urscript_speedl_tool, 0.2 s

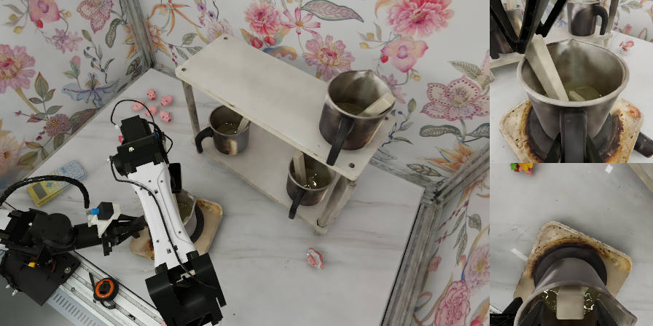R -196 695 384, -5 96 28, 99 2 11, 42. L -269 753 307, 89 30 35, 36 0 -93, 18. Camera 880, 0 84 55, 100 0 0

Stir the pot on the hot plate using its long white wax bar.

speedl(in_tool([0.003, -0.001, -0.007, -0.02, 0.00, -0.01]), a=5) # right
rq_move(141) # right
speedl(in_tool([0.000, 0.000, 0.000, 0.00, 0.00, 0.00]), a=5) # left
rq_move(255) # left
